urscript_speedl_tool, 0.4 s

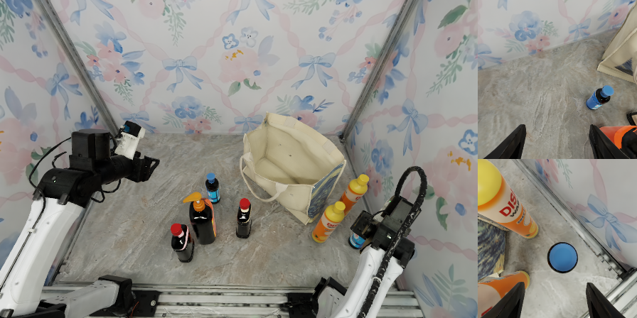R 399 670 284, 37 79 48, 76 3 -64, 60. L -272 530 438, 30 59 75, 92 2 -38, 65. Camera 856, 0 77 64, 100 0 0

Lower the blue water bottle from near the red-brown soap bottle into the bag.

speedl(in_tool([-0.001, 0.000, -0.001, 0.01, 0.00, 0.00]), a=5) # right
rq_move(89) # right
speedl(in_tool([0.000, 0.000, 0.000, 0.00, 0.00, 0.00]), a=5) # left
rq_move(76) # left
